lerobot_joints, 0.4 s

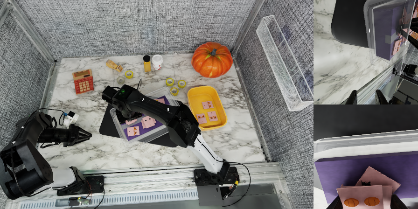R joints 55 135 124 -74 5 37, 284 78 77, 11 2 -99, 31 -95 2, 55. L joints 26 83 46 -73 47 25, 194 266 101, 12 -76 -64, 12 -63 77, 24. Camera -87 -25 889, 47 -3 -88, -6 -100 0
{"right_j1.pos": 55.3, "right_j2.pos": 134.6, "right_j3.pos": 124.0, "right_j4.pos": -74.5, "right_j5.pos": 4.7, "right_j6.pos": 36.6, "right_grip.pos": 59, "left_j1.pos": 26.3, "left_j2.pos": 83.5, "left_j3.pos": 46.0, "left_j4.pos": -72.8, "left_j5.pos": 47.0, "left_j6.pos": 25.5, "left_grip.pos": 26}

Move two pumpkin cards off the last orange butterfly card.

{"right_j1.pos": 54.8, "right_j2.pos": 134.3, "right_j3.pos": 124.0, "right_j4.pos": -73.4, "right_j5.pos": 4.6, "right_j6.pos": 36.1, "right_grip.pos": 74, "left_j1.pos": 26.3, "left_j2.pos": 83.5, "left_j3.pos": 46.0, "left_j4.pos": -72.8, "left_j5.pos": 47.0, "left_j6.pos": 25.5, "left_grip.pos": 27}
